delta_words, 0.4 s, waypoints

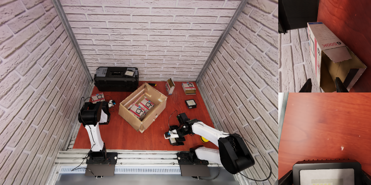R 260 870 262, -41 91 -8, -20 0 98, 93. L -335 851 548, -53 35 77, 19 94 -30, 36. Camera 893, 1 78 63, 100 -2 0

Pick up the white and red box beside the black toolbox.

R left 1 up 52 away 3 tipaway 0 open 1 L left 23 down 4 away 34 tipaway 1 close 1
